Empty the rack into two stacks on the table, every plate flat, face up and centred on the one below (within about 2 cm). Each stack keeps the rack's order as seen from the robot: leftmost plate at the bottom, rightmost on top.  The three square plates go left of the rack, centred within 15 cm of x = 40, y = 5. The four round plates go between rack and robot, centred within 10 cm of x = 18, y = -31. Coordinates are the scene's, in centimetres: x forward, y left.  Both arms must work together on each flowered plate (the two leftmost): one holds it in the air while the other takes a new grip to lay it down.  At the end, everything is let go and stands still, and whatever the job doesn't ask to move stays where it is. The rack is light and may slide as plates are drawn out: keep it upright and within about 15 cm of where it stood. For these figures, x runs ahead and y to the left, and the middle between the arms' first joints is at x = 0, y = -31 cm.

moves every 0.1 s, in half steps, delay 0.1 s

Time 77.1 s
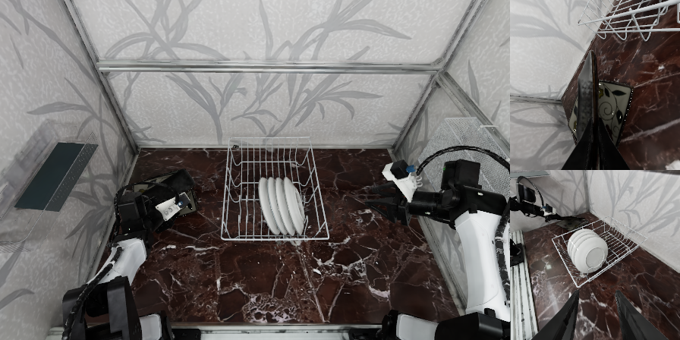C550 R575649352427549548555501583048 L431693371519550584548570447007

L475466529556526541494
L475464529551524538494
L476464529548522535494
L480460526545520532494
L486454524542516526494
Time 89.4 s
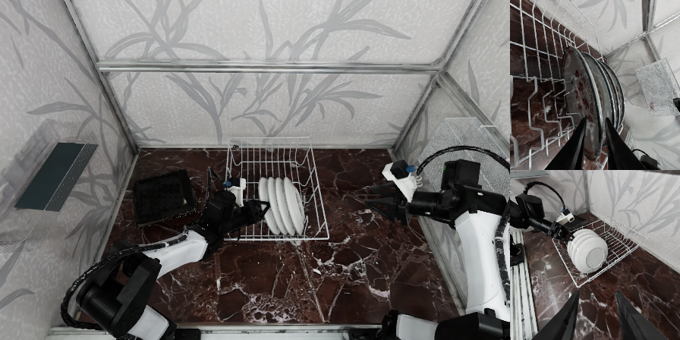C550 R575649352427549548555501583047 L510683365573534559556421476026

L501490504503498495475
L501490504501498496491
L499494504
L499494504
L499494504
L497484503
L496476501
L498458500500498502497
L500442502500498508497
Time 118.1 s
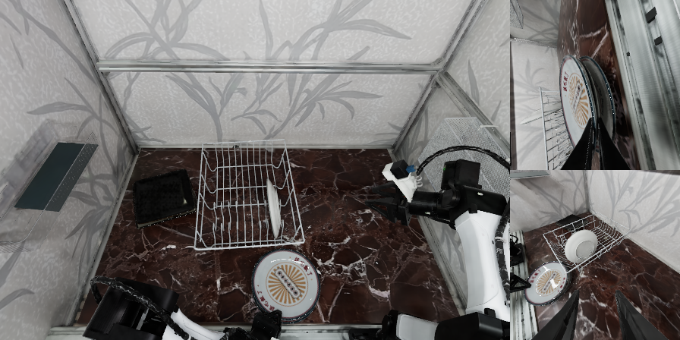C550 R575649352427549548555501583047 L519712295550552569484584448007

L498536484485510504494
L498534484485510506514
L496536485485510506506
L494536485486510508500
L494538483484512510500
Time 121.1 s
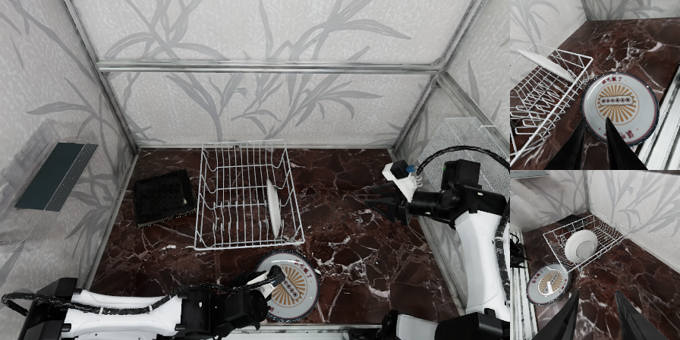C550 R575649352427549548555501583047 L509686314553554565564525427027

L514486523469504467500
L505480542467496459500
L504476547467496453500
L504478540467498451500
L506476538466498449500
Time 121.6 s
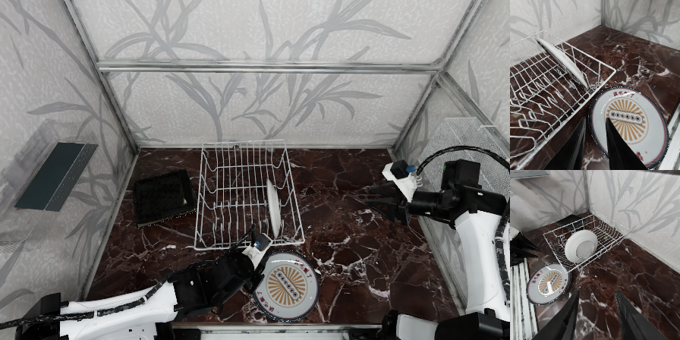C550 R575649352427549548555501583047 L506683326555552565575503434027

L508474531468500448500
L509474527470500448500
L508476525470502448500
L506478523470500446500
L507480521468500448500
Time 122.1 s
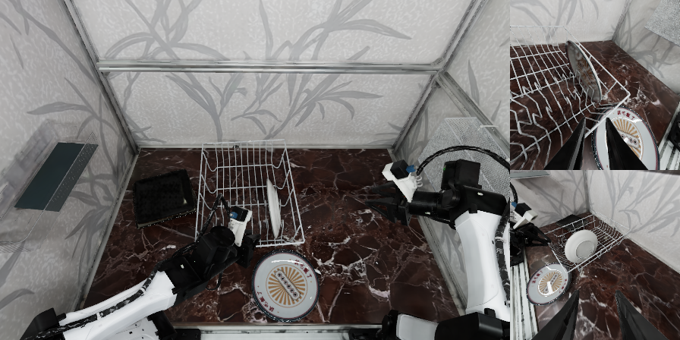C550 R575649352427549548555501583047 L500679340559545567581470449027

L510480516468502448500
L512480513469502450500
L513480509471504452500
L517478502477506458500
L520480499480508462500
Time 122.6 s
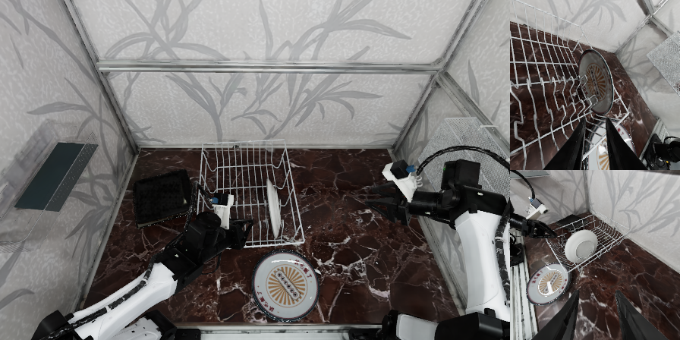C550 R575649352427549548555501583047 L496678348561541568576445465027

L520482497481508466500
L518484497482508470500
L519484495484508471500
L521484495485510473500
L522484496487510472500
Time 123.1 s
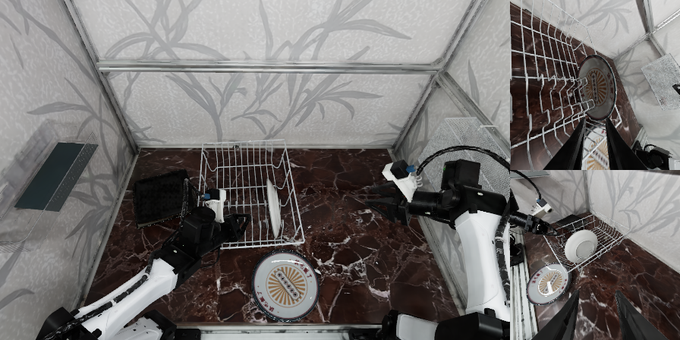C550 R575649352427549548555501583047 L495677351563538568568431476027

L522486496488510476500
L525484492493512481500
L525482485497516486500
L525482483499516488500
L525482483499516490500
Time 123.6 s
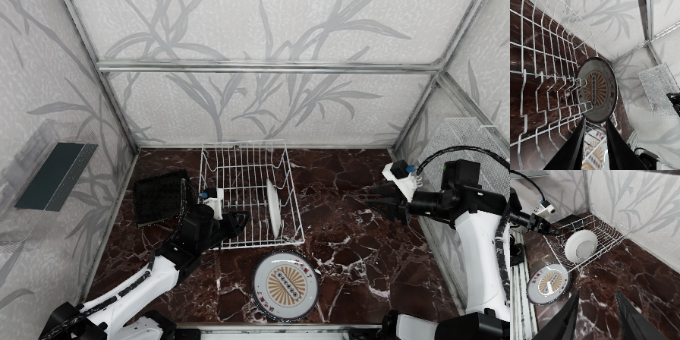C550 R575649352427549548555501583047 L494678353564537567563425482027

L525484483500516492500
L521486484500514494500
L517488487501512496500
L513488493501508496500
L507490496
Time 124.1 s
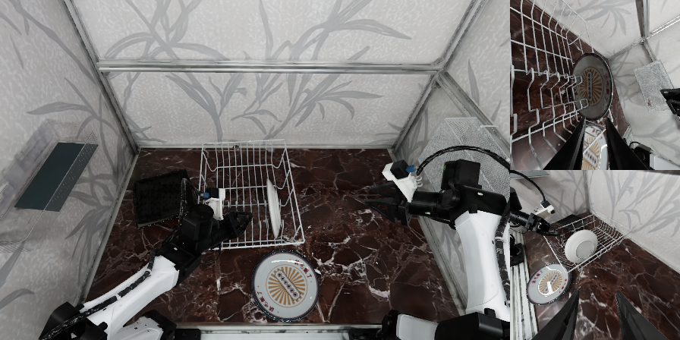C550 R575649352427549548555501583047 L497677351569536563560422479027

L504490499
L500492502
L499494502
L499496502
hold
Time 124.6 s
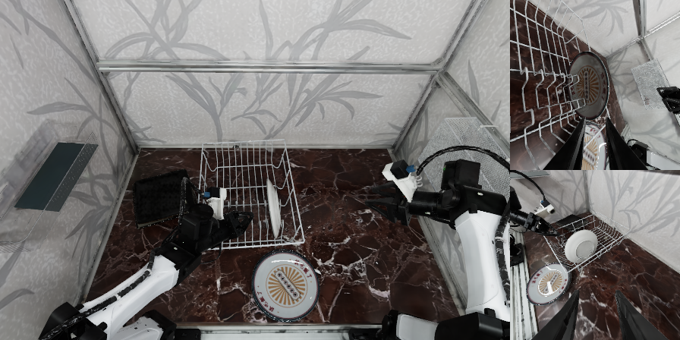C550 R575649352427549548555501583047 L497676351570535563559422478027

hold
L489496519502504508500
L478492537505510513500
L467486556508518523500
L461494558507526529500
L473506538505528528500
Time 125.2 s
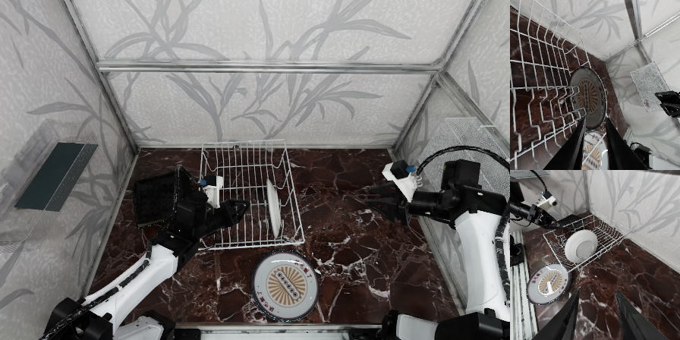C550 R575649352427549548555501583047 L493670359570534564561426473027

L488496524510534530500
L500484516513538534500
L518466508519540534500
L530460496522538536500
L554466468522536536500
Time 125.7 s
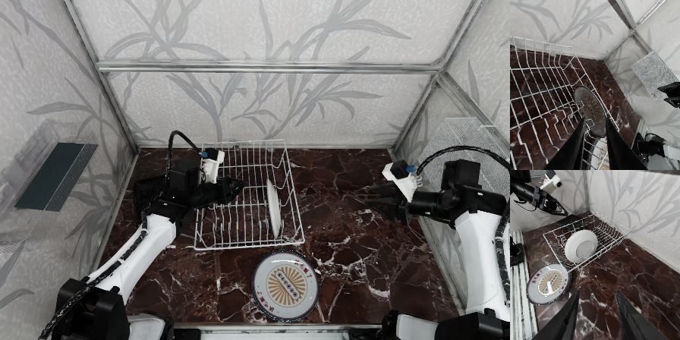C550 R575649352427549548555501583047 L491658369574536557566442452027

L570470453520534538500
L581474436521532540500
L576476435523524542500
L560490435520516538500
L546500439517512535500
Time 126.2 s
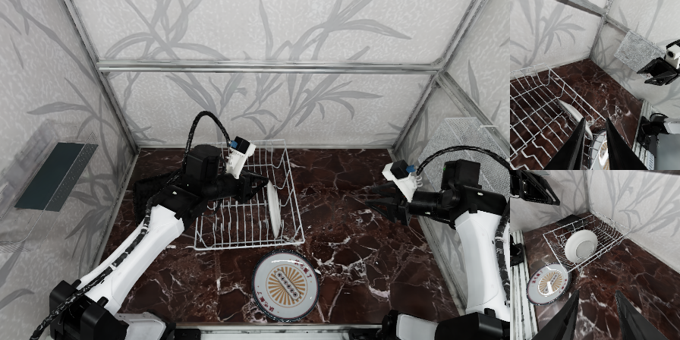C550 R575649352427549548555501583047 L510642357580538547559468426027

L534502442517508533500
L518500458513504526500
L517494452516502523500
L517492444518502522500
L524490434521506524500
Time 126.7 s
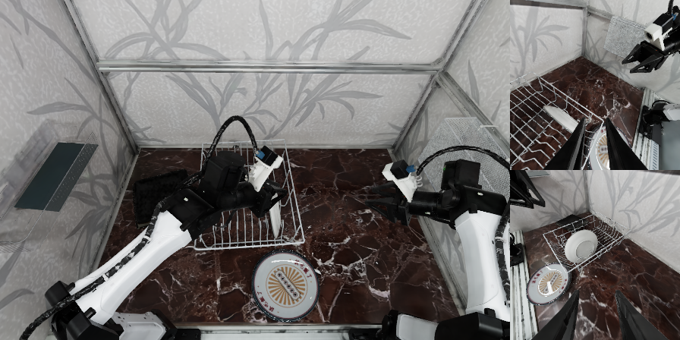C550 R575649352427549548555501583047 L518640347579543545556482419027

L525488428522508523500
L517492431523504525500
L513500429523502525500
L503504450518500522500
L500508451520498522500
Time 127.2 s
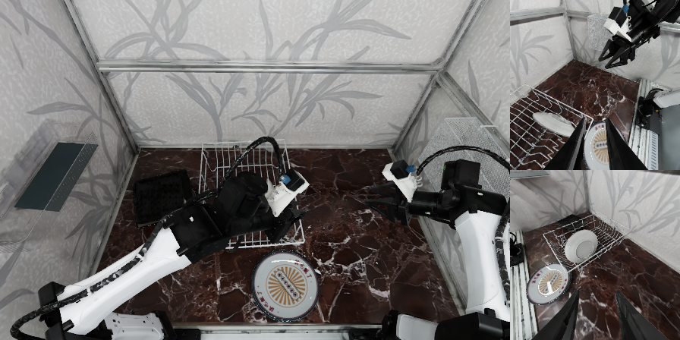C550 R575649352427549548555501583047 L527635330580544542548498412028

L499510447522500523500
L501512432525502525500
L498518426527504526500
L493524432530500527500
L489534435532500529500
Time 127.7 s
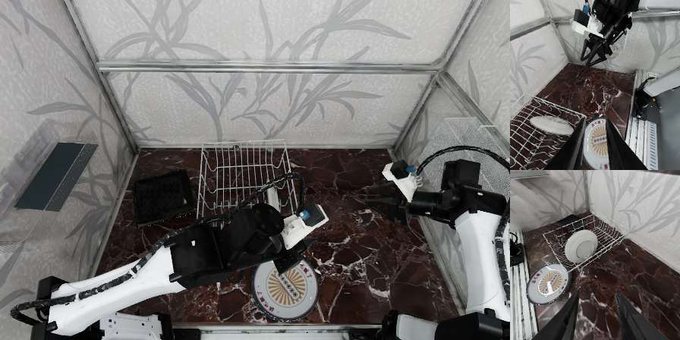C550 R575649352427549548555501583047 L531634312579544542539516409028

L486538462525496525500
L481554468526494528500
L480564464528496530500
L482566455528498530500
L480574456531500531500
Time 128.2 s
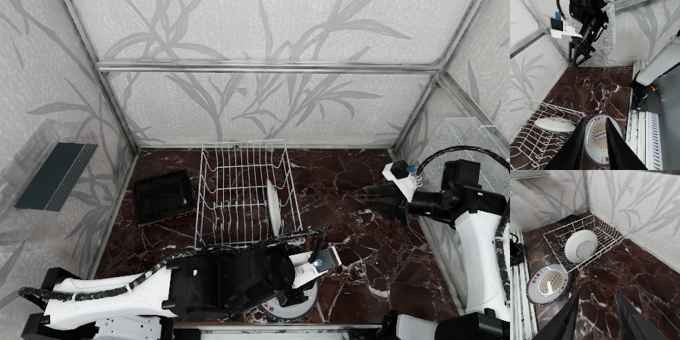C550 R575649352427549548555501583047 L532637300578545544533530411028

L476578465535498532500
L475582467535498532500
L476584471537498532500
L476586477539498529500
L476580488536496526500
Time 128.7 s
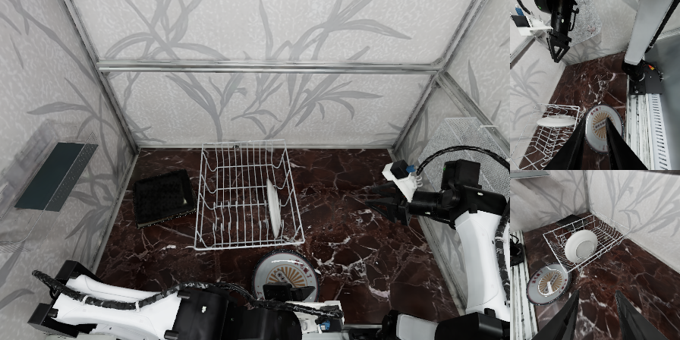C550 R575649352427549548555501583047 L531651287574549547520551416028

L475588492536496528500
L474590496536496528500
L474600494537498530500
L469606500537498532500
L467604507537498532500
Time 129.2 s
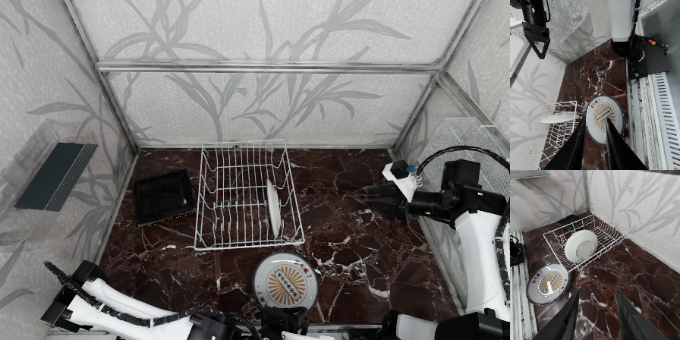C550 R575649352427549548555501583047 L528666282569551552508566425028

L466598511535498530500
L461596516535498530500
L456598522533498531500
L453600525533498533500
L458580523530498527500
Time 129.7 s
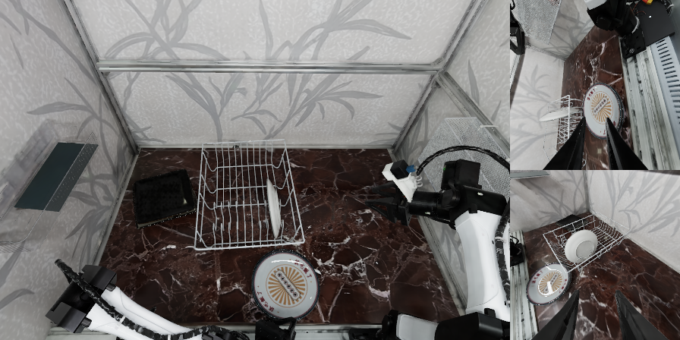C550 R575649352427549548555501583047 L523682282563553557497575434028

L457574526528498528500
L456568530527498526500
L453570533525496526500
L452568531525496526500
L458554529522496521500
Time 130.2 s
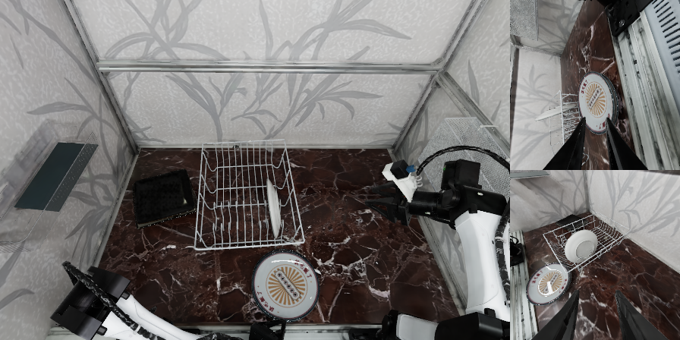C550 R575649352427549548555501583047 L519694284558555560486579440028

L462544528521496519500
L464538528519496518500
L464536528519496518500
L462536530520496520500
L462536530520496520500
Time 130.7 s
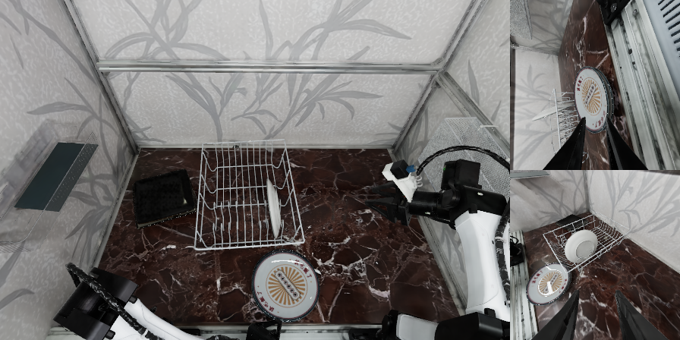C550 R575649352427549548555501583047 L516699285556556561483580443028

L462536528520496520500
L462536530520496520500
L462530530519494518500
L466524527517494516500
L468520527516494514500
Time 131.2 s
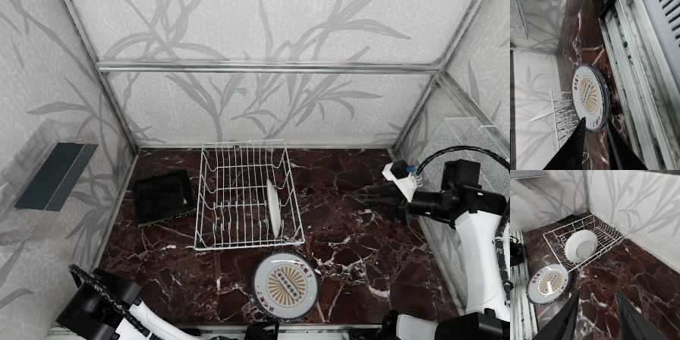C550 R575649352427549548555501583047 L515702285555557562479581444028

L468520527516494514500
L468520527516494514500
L466520527516494514500
L471518524516494512500
L480510518511496510500
L488504511508498506500
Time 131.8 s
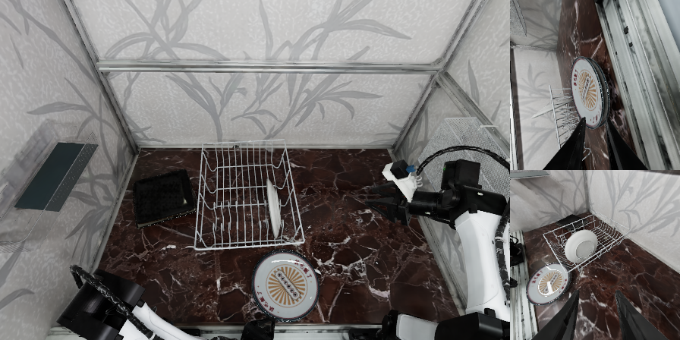C550 R575649352427549548555501583047 L512704288551556566477582448028

L493500506
L496500501
hold
hold
hold
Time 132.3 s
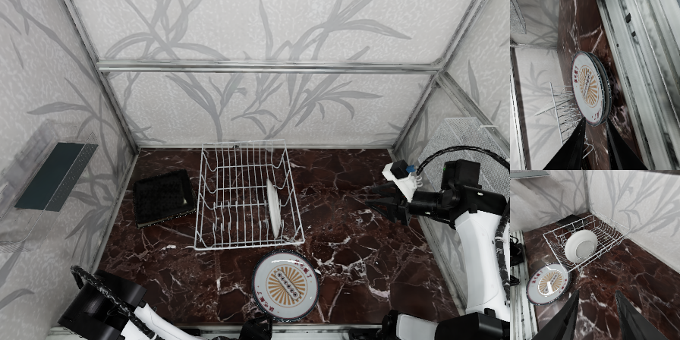C550 R575649352427549548555501583047 L511704289549555568476583450028

hold
L502504500
L503508503
L506516509
L509518512
L512516507
L514514505497502495500
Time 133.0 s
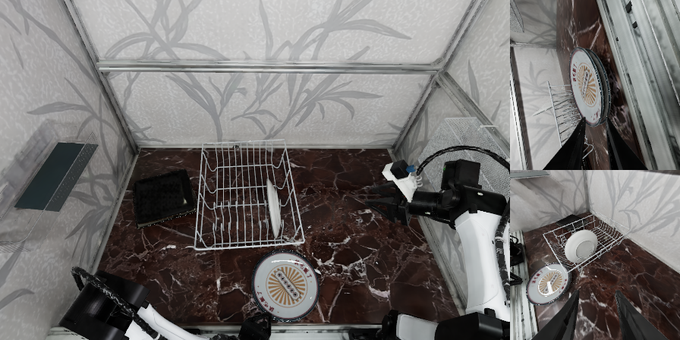C550 R575649352427549548555501583047 L510706291548554569475584451028

L515514502496502493500
L514516505497502495500
L515514502497502495500
L516512500495502495500
L516512500494502493500
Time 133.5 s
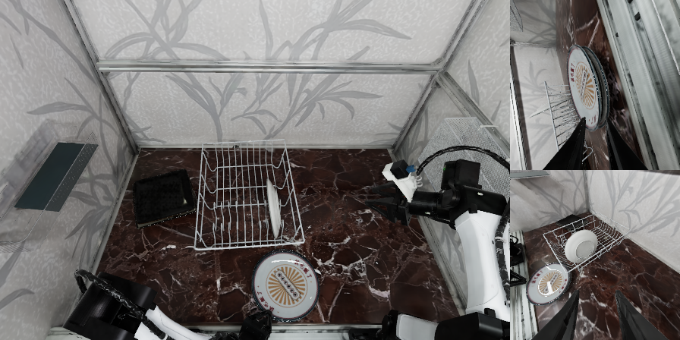C550 R575649352427549548555501583047 L511709293548553570475584452028

L514508498495502495500
L512508497495502495500
L511504495495504495500
L509504496493502496500
L509504496493502498500
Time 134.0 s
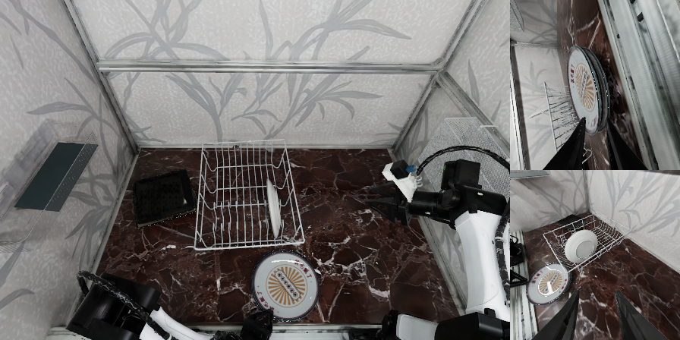C550 R575649352427549548555501583047 L512710293549552570476585453028

L511502493493502498500
L511502493493502498500
L509502494
L507500494
L505500497
